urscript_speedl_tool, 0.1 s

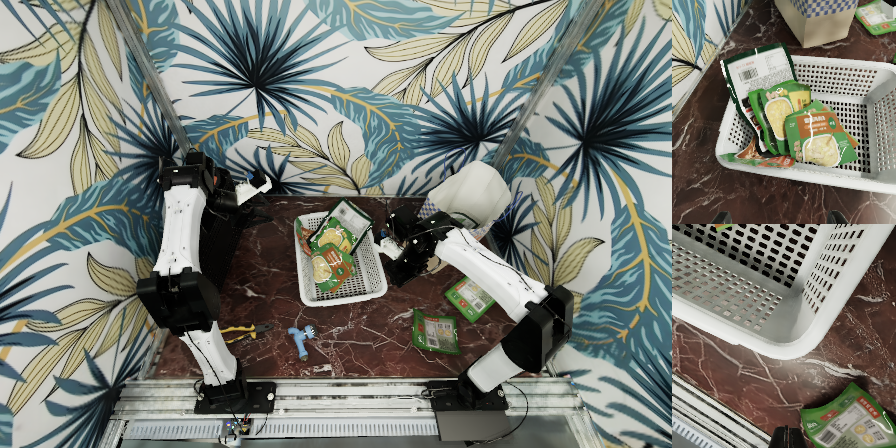R 175 693 355, -18 98 -1, 81 16 57, 0. L -174 567 494, 75 60 29, 32 6 -95, 49. Camera 880, 2 78 62, 100 -2 0

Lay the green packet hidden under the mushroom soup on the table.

speedl(in_tool([0.091, -0.058, 0.097, -0.20, 0.02, -0.07]), a=5) # right
rq_move(255) # right
speedl(in_tool([0.000, 0.000, 0.000, 0.00, 0.00, 0.00]), a=5) # left
rq_move(113) # left
